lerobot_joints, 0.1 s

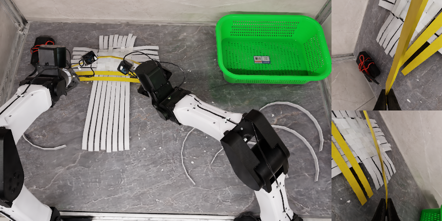R joints 42 124 85 4 24 -35, 477 42 107, 82 21 -53, 55 -52 66, 1. L joints -3 104 66 -10 -13 59, 478 316 106, 67 19 -72, -58 -48 -66, 1. Camera 4 -2 859, 40 -1 -92, 0 -100 1
{"right_j1.pos": 42.5, "right_j2.pos": 124.1, "right_j3.pos": 85.4, "right_j4.pos": 3.5, "right_j5.pos": 23.6, "right_j6.pos": -34.5, "right_grip.pos": 1, "left_j1.pos": -3.0, "left_j2.pos": 103.8, "left_j3.pos": 66.4, "left_j4.pos": -10.5, "left_j5.pos": -13.0, "left_j6.pos": 59.0, "left_grip.pos": 1}

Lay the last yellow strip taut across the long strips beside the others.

{"right_j1.pos": 42.9, "right_j2.pos": 124.3, "right_j3.pos": 84.8, "right_j4.pos": 3.3, "right_j5.pos": 24.2, "right_j6.pos": -34.2, "right_grip.pos": 0, "left_j1.pos": -3.0, "left_j2.pos": 104.6, "left_j3.pos": 66.2, "left_j4.pos": -9.9, "left_j5.pos": -12.2, "left_j6.pos": 59.0, "left_grip.pos": 0}
